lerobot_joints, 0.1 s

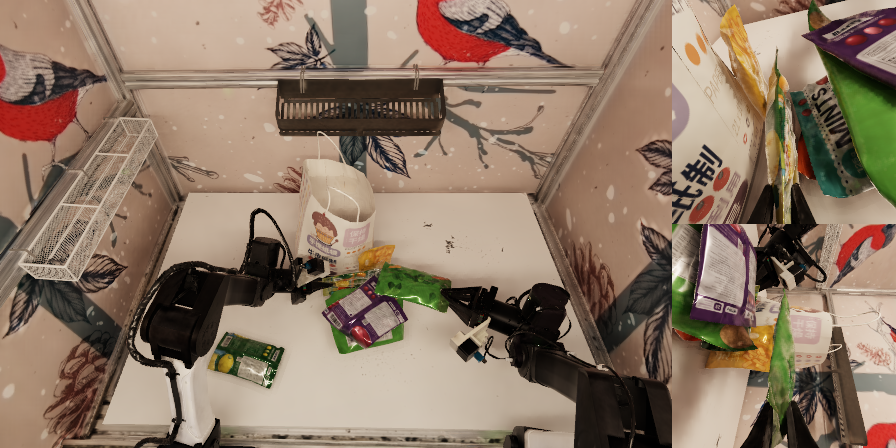R joints -8 77 19 45 -69 -103, 296 -188 173, 48 87 -9, 3 8 100, 12. L joints -12 114 56 16 54 53, 395 74 64, 24 -88 -42, -96 -14 -24, 13. Camera -120 22 909, 64 3 -77, 2 -100 -2
{"right_j1.pos": -8.4, "right_j2.pos": 76.7, "right_j3.pos": 19.4, "right_j4.pos": 45.1, "right_j5.pos": -69.0, "right_j6.pos": -103.0, "right_grip.pos": 13, "left_j1.pos": -12.4, "left_j2.pos": 114.3, "left_j3.pos": 55.7, "left_j4.pos": 16.0, "left_j5.pos": 54.1, "left_j6.pos": 52.7, "left_grip.pos": 14}

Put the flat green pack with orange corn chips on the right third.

{"right_j1.pos": -21.7, "right_j2.pos": 77.2, "right_j3.pos": 25.0, "right_j4.pos": 25.9, "right_j5.pos": -77.4, "right_j6.pos": -115.9, "right_grip.pos": 12, "left_j1.pos": -12.3, "left_j2.pos": 114.2, "left_j3.pos": 55.2, "left_j4.pos": 16.5, "left_j5.pos": 53.8, "left_j6.pos": 52.2, "left_grip.pos": 13}
